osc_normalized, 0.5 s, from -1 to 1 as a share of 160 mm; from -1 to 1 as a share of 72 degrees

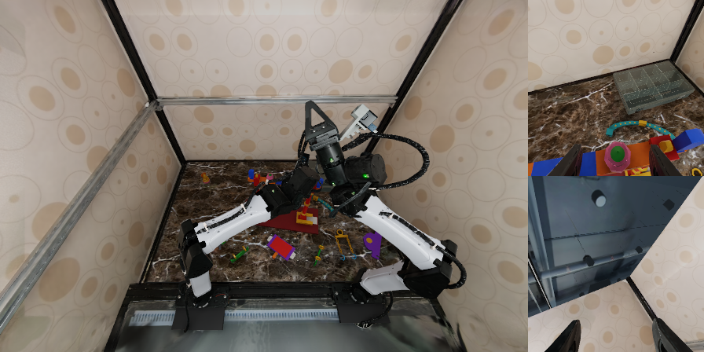R 276 -47 662, 57 41 71, 82 -29 -49, 57. L 332 -76 347, 84 -32 -44, -35 -94 0, 53. Camera -126 71 897, 65 -2 -76, -2 -100 0

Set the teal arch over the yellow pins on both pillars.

[0.257, -0.193, -0.228, -0.335, -0.293, -0.228, -0.27, 0.000, 0.000, 0.000, 0.000, 0.000, 0.000, -0.18]
